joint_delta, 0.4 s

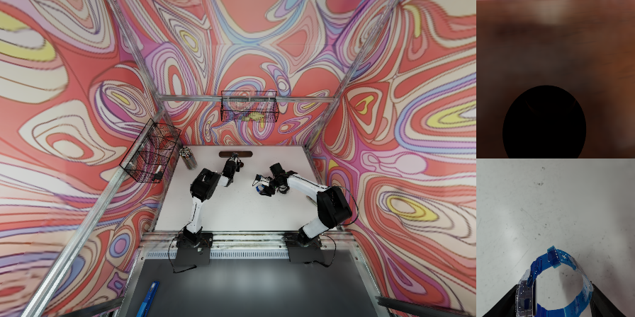R joints 24 93 57 -36 -25 -43, 281 -103 74, 8 51 -86, 95 -30 -9, 65. L joints -28 127 65 44 -12 -4, 526 79 66, 92 -22 -31, -24 -97 0, 20. Camera -108 64 896, 62 0 -78, 0 -100 0

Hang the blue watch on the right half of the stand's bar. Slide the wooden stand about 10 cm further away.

R492478496529490520498 L501509501514507506480
